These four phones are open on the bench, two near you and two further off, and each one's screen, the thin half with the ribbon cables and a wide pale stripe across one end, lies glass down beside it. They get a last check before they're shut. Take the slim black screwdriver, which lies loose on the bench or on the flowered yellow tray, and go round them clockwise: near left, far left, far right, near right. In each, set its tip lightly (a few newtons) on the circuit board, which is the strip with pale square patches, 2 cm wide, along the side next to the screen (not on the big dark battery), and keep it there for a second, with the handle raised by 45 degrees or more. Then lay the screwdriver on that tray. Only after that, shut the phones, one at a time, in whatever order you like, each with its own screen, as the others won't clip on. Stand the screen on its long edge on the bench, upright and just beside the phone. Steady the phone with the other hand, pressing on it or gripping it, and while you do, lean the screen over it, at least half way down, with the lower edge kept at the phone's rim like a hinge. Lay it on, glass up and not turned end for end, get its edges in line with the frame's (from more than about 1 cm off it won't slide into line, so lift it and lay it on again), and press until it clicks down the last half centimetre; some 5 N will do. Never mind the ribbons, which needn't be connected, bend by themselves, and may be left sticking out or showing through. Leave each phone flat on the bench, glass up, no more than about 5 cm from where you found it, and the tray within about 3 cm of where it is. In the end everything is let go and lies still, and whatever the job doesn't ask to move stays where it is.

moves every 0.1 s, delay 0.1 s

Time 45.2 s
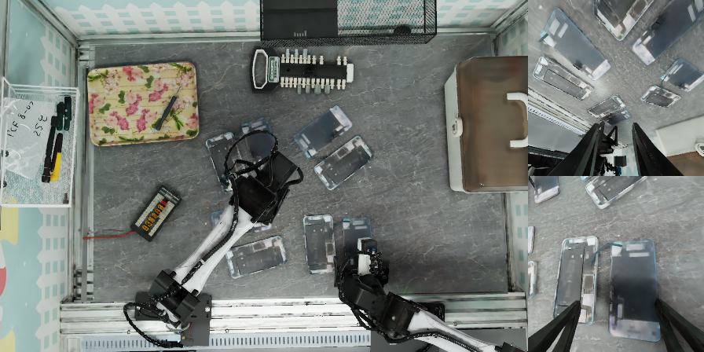C585 R563858235486579560599513505093 L512822262522598498549491587043

R510504500501501495500 L488501487495495511500
R509503500501501495500 L486502489496497510500
R507502500501501496500 L486502490496498509500
R504501500 L487503490497499509500
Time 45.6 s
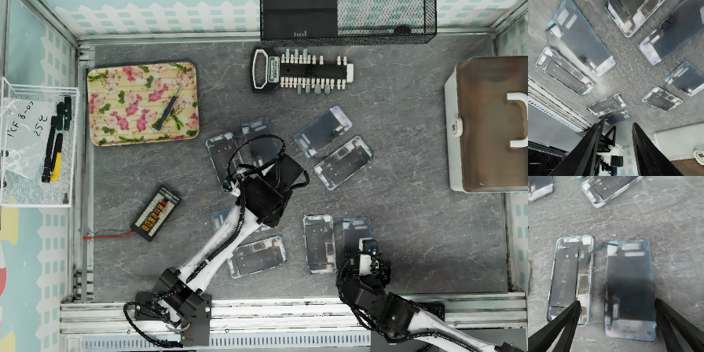C585 R565858235489579561599510504093 L513822261519598496544495590043

R502501500 L487503490497500508500
L489502491497500507500
L492502492497500505500
L494501494498500504500
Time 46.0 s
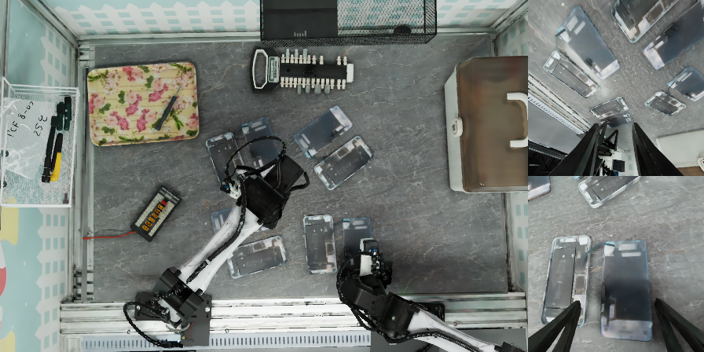C585 R566858235491578562600508504093 L511822259514599495544498590043

L497500497
hold
hold
hold
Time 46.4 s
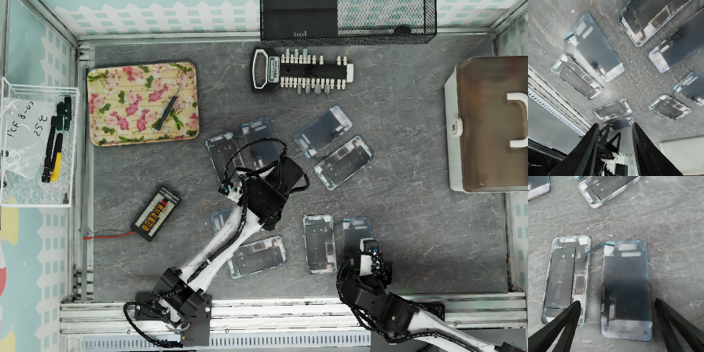C585 R566858235491578562600508504093 L509823258511599493544501590043

hold
R501502499499500499500
R502505498498500497500
R502505499499500497500
R503506498498500496500
R503507498498500496500
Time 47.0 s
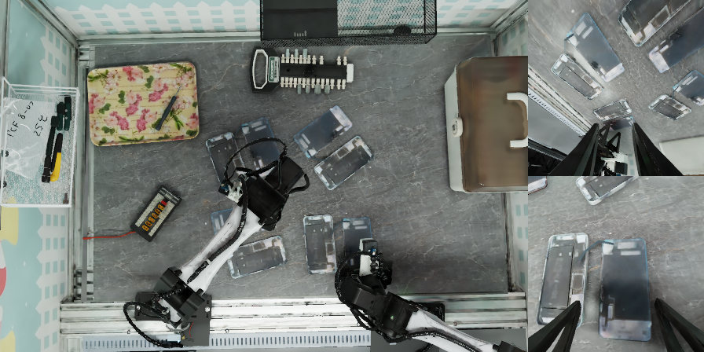C585 R566859235493579561600506504093 L510822258511599493544501590043

R503506499498500497500
R504507498498500496500
R504507498498500496500
R504507499498501496500
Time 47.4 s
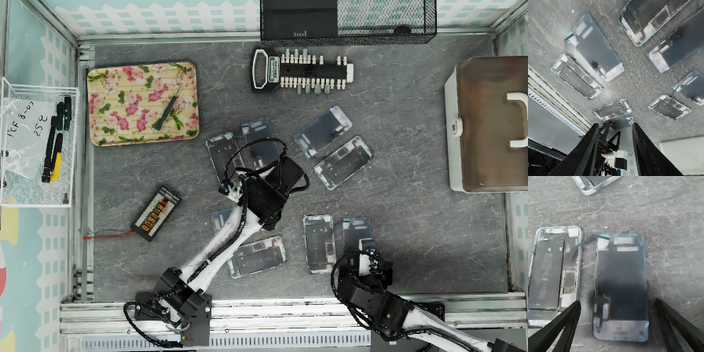C585 R568862234497581559600501504093 L510822258511599493544501590043

R504506499498501496500
R504506499498500496500
R503505499498500497500
R503504499498501497500
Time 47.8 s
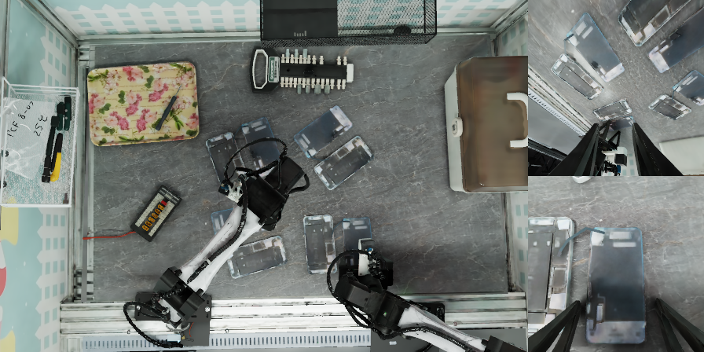C585 R569864233501582557600496504093 L510822258511599493544501590043

R502504499
R503504499498501497500
R504505498498500497500
R500500500500500500500
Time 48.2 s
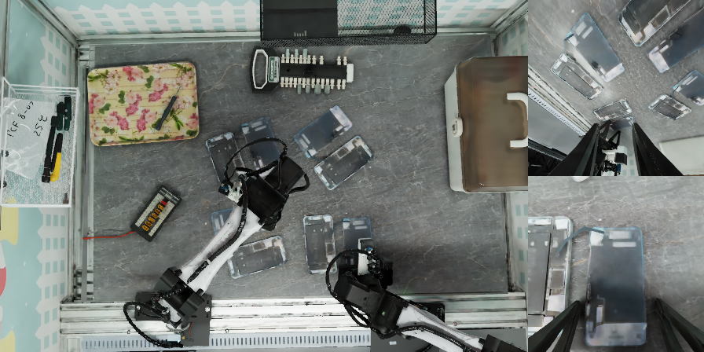C585 R569864234501582557600496504093 L510822258511599493544501590043

R500500500
hold
R503502499
R503502499499500498460
R503502499499500498460
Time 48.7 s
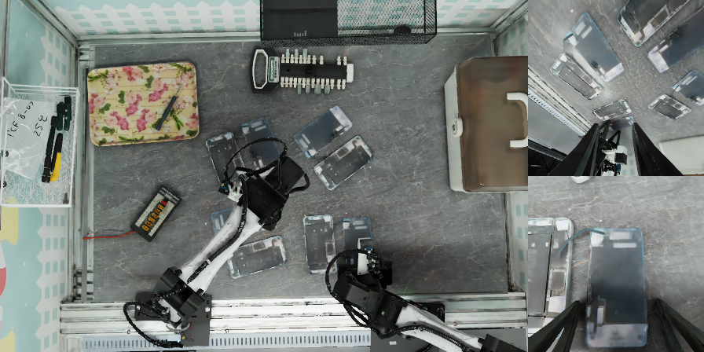C585 R569864234501582557600496503085 L510822258512599494544501590043

R503502498499500498460 L501500499
R502501499499500499460
R504498498500500500460
R505495497 L501499499
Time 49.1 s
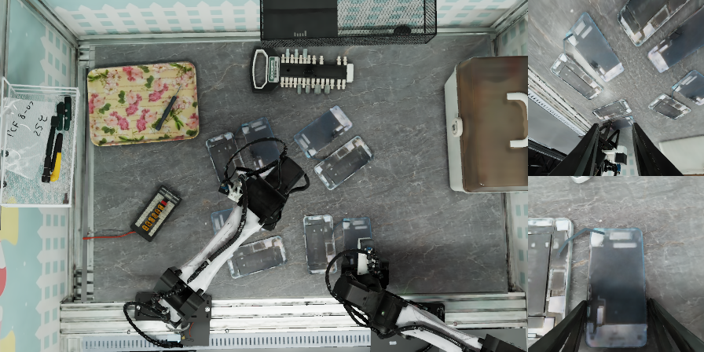C585 R569864234501582557600496503076 L510822258512599494544501590043

R501478501503499501490
R496462506506497503490 L501499499
R482457512508492495490 L501499499
R472458518510486487490
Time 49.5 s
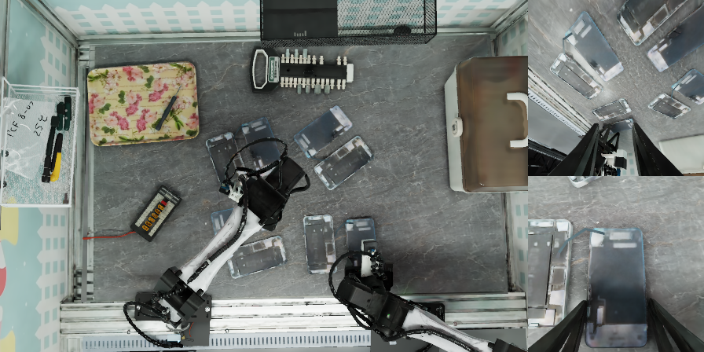C585 R570860233500581558600496505076 L510822258512599494544500590043

R469470519510483476490 L500499498
R470478518510481471490 L500499498
R469478519512481470490 L500499498
R466475521514480472490 L499499498
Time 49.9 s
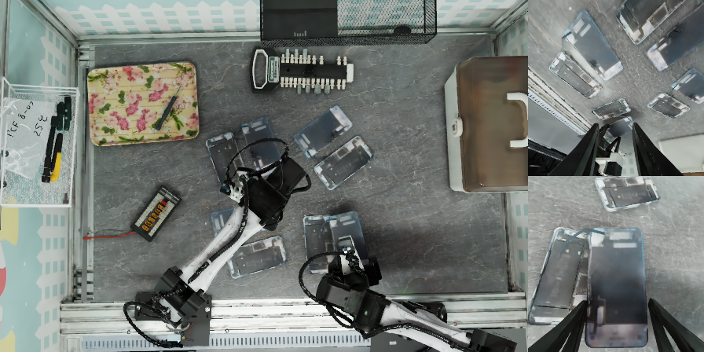C585 R561853238510577563593471522076 L511822258512599494544500590043

R464475522517480472490 L499499498
R464476522518479472490 L499499497
R462475522521479473490 L499499498
R461474522522479475490 L499499498
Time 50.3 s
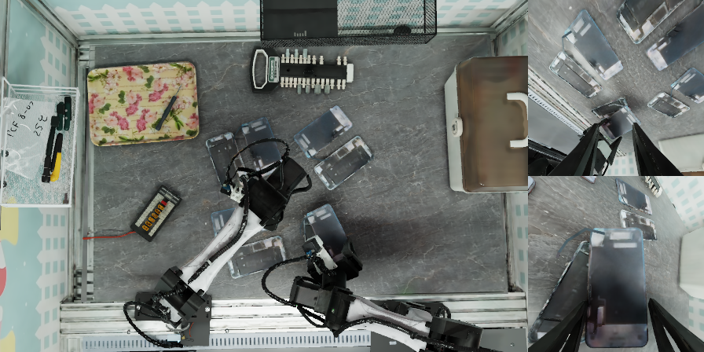C585 R549849243516565574573442535076 L511822258512599494544500590043

R457473521524479477490 L500499499
R454473521525480479490
R454473520525481482490 L500499499
R455474518525482484490 L500500498
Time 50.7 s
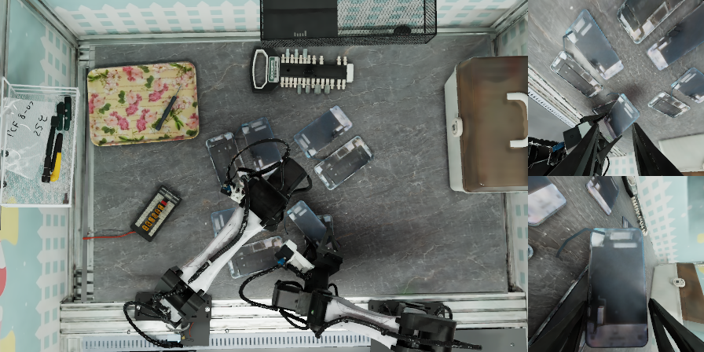C585 R538845248513547587545418537076 L511821258512599494544500590043

R460474515523485488490
R466477513521487491490 L501499499
R473479511519490493490
R475478510518491496490
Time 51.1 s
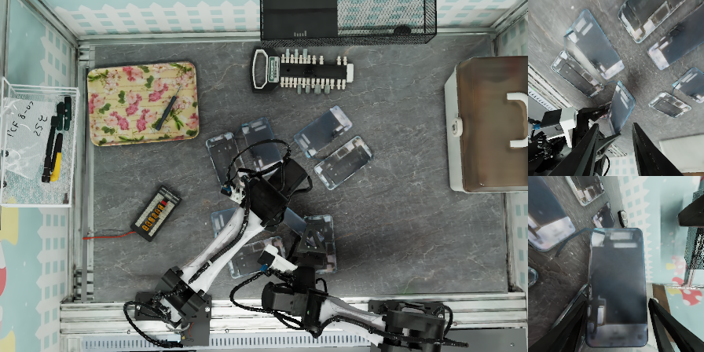C585 R527841252503529596524407527076 L511821257512599494544501590043

R476476509518492498490 L501499500
R477474509518492500490 L501499499
R480474508517492501490 L502499499
R482474508517492502490
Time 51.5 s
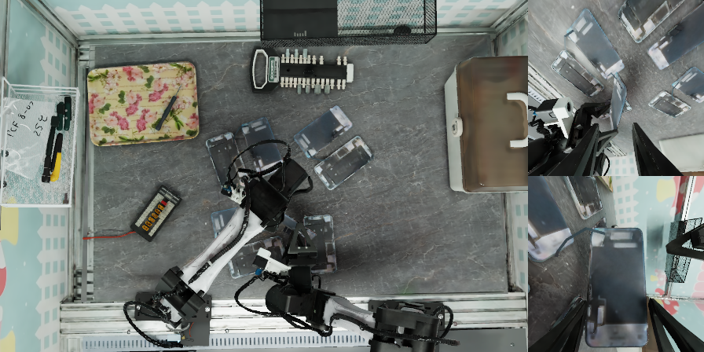C585 R522840253494515599511402516076 L511821257512599494544501590043

R483475508516492501490 L501499500
R484477508515492501490 L502499501501500499500
R487485508512494501490 L503501502
R491493507508495501490 L504503503502500498500
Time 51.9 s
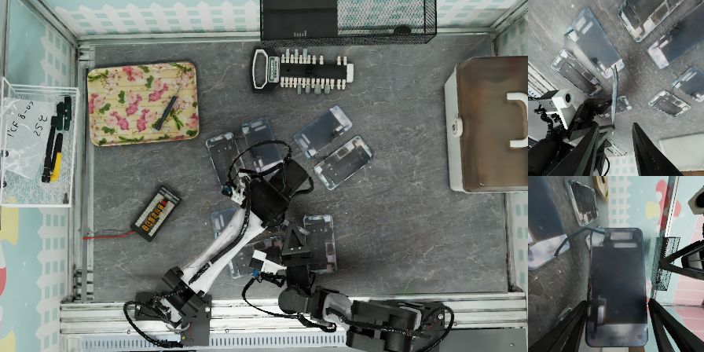C585 R518839254487504599500400504076 L512821257512599494544500590043

R493494505505496503490 L505508505502500497500
R495491504504497505490 L506514506503500497500
R494489503503497507490 L505520504503500498500
R495490502502497507490 L504521504503500497500
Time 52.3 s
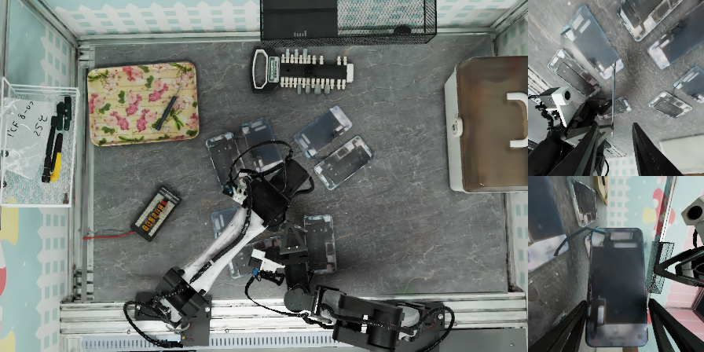C585 R517840255486500599496400500076 L512824257512599494544501590043

R495492502501497506490 L501519501502500498500
R495493502501498506490 L499515499501500499500
R496493502501498506490 L499506500
R497494501501499505490 L500500501503500497500
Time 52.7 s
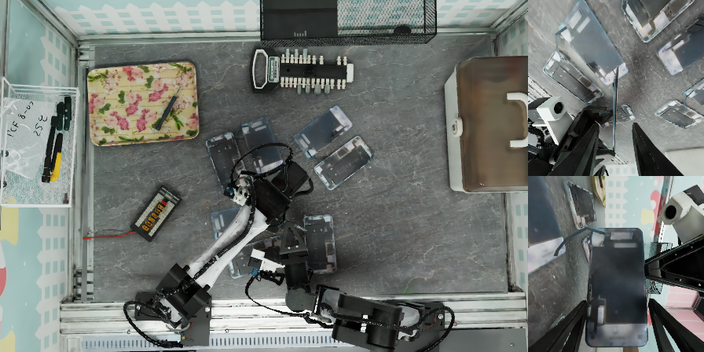C585 R517839256484499599498400499076 L511831256509599491544504590043

R498496500501499503490 L501497502503500497500
R498498500 L501496501503500497500
L501494501503500497500
L501494501503500497500
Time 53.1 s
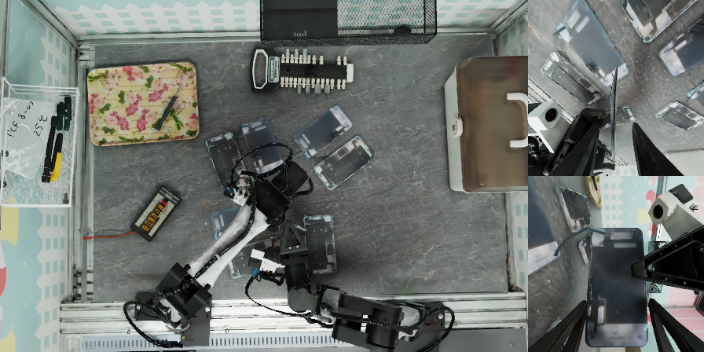C585 R516837256484498599502400498076 L511833256510599492544503590043

L501495501503500498500
L500496501
hold
hold
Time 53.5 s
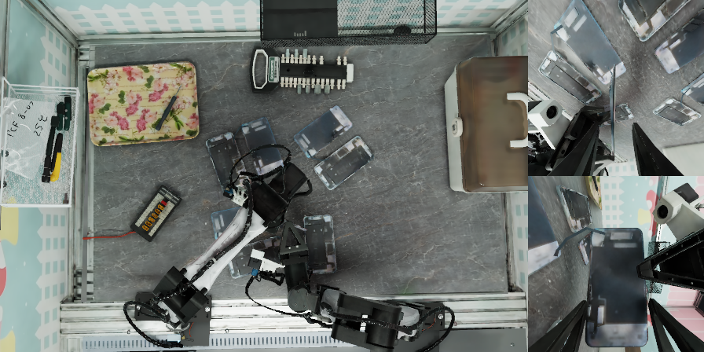C585 R516837256484498599501400498076 L512831257512599494544500590043

hold
hold
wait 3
L500500500499500500460
L500500500499500500460
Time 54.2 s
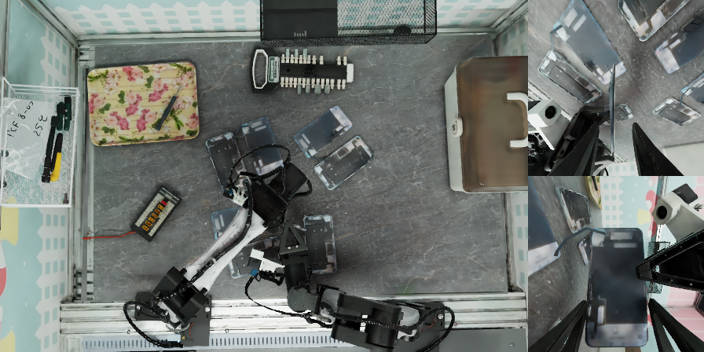C585 R516837256484498599502400498076 L512831257512599494544500590032

R500500500 L500500500499500500479
L500499501
R500499500
hold
R500499499500500499516
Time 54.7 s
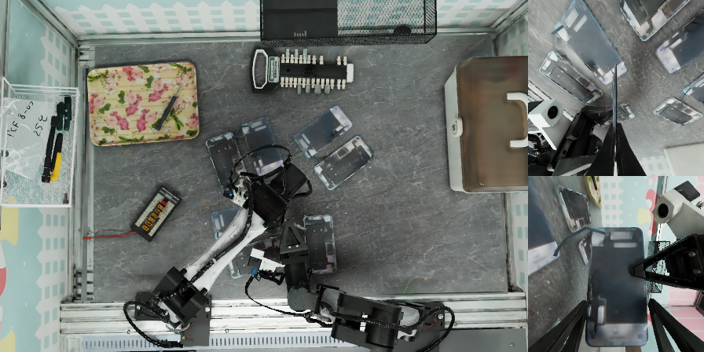C585 R516837256484498599502400498076 L512831256512599494544500590002

R500499499500500499516
R501499499500501499515
R502499499
R503501493499504500500
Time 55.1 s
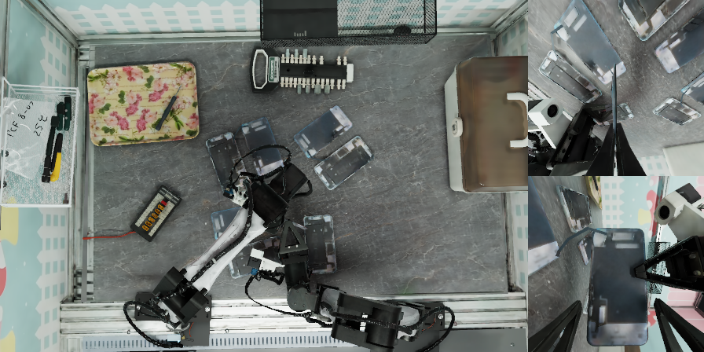C585 R516837256484498599501400498091 L512831257512599494544500590002

R503502488499506499500
R496508475496502499500 L500501500500501500498
R490514466494499500500 L501501501501502500498
R493509464491496504500 L509502500503508499498
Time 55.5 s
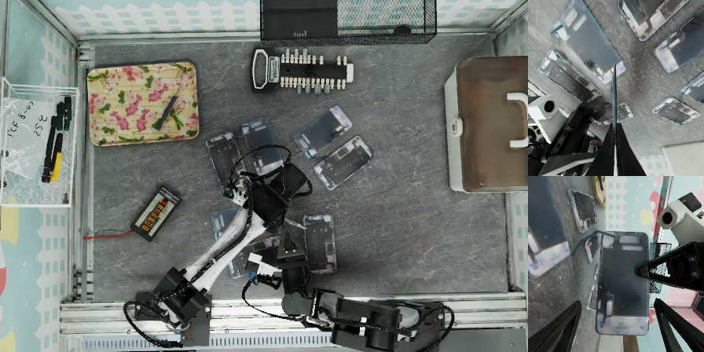C585 R514840252484501599497400500091 L512830257512599494544500590002

R497500467489496508500 L516503500505514498498
R505495472487498511500 L532504496507524497498
R507496473486498511500 L545506493508531496498
R509502473483498510478 L554508490509537495498
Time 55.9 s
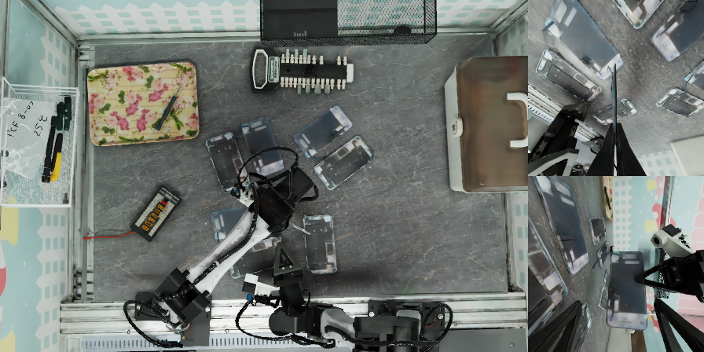C585 R511839241477509597505401511091 L517830254513599495555497583002

R511506472481498510478 L556509489509539495498
R513508473477501511463 L556508490509540495498
R515509473475503511474 L556507491509540494498
R521514474471508512461 L555508490508540494498
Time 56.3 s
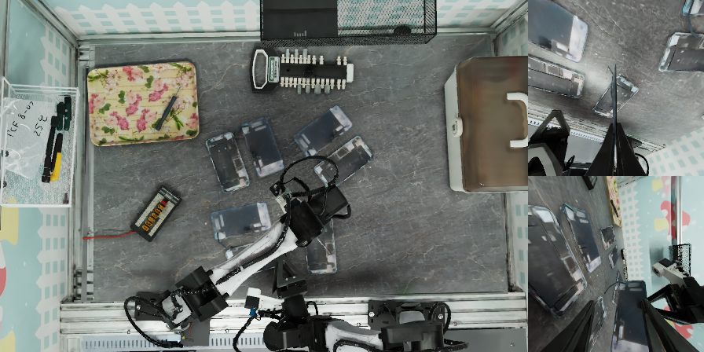C585 R510838232472524593516406529052 L535832248517598495582489556002

R527518474468512512473 L554508489506540494498
R533523478466520512467 L551509489505536495498
R537526481465526512480 L546511489503533496498
R537528489472527508495 L531516490501524500498
